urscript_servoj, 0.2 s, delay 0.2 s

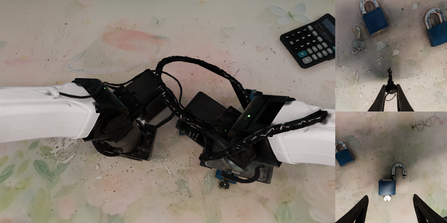R joints 55 84 50 -49 23 69, 204 -130 77, 38 -11 -92, -28 -96 0, 75. L joints -49 97 57 -35 -11 -35, 244 71 45, 30 -6 -95, -23 -97 -1, 19. Camera -117 -12 716, 56 2 -83, 2 -100 -1
servoj([0.9585, 1.4580, 0.8783, -0.8465, 0.3945, 1.2029]) # right
rq_move(48) # right
servoj([-0.8594, 1.6844, 0.9884, -0.6188, -0.1869, -0.6081]) # left
rq_move(203) # left

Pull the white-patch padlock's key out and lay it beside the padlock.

servoj([0.9588, 1.4331, 0.8523, -0.8630, 0.4174, 1.2403]) # right
rq_move(47) # right
servoj([-0.8949, 1.8476, 1.1179, -0.5672, -0.2090, -0.6463]) # left
rq_move(220) # left
